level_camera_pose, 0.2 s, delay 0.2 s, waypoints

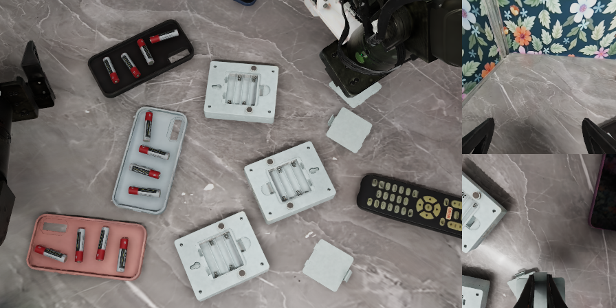R 131 647 361, -16 95 26, 83 -1 56, 13. L -327 617 371, -16 24 96, 99 2 16, 95. Camera 723, -3 94 35, 100 3 0
R533662340484595526583499556013 L418654343484524596599502516095

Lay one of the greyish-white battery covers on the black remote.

R540657329475593526571499571007
